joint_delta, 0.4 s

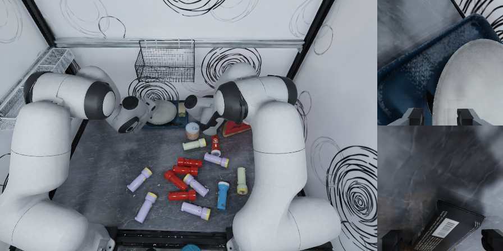R joints 10 46 3 -105 -70 152 -10, 632 -171 20, 37 -34 -86, 75 66 6, 78. L joints -17 43 9 -119 31 189 -50, 614 169 35, 43 -6 -90, 70 -61 37, 32. Camera -112 -72 878, 63 1 -78, 1 -100 0

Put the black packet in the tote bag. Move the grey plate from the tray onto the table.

R497501501505502503500499 L499515502515500503502501
